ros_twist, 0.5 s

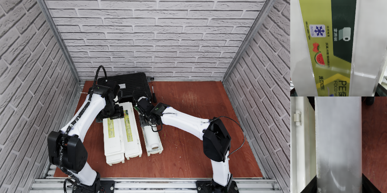R 331 36 112, 43 10 -90, 21 -98 -1, 65. L 298 232 178, 9 2 -100, 22 -98 0, 88. Camera -111 63 885, 62 -1 -78, 0 -100 1

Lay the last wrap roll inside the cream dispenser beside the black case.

right_twist: {linear: {x: 0.000, y: 0.001, z: 0.002}, angular: {x: 0.00, y: 0.01, z: 0.00}}
right_gripper: {position: 0.048}
left_twist: {linear: {x: 0.000, y: 0.000, z: 0.000}, angular: {x: 0.00, y: 0.00, z: 0.00}}
left_gripper: {position: 0.076}
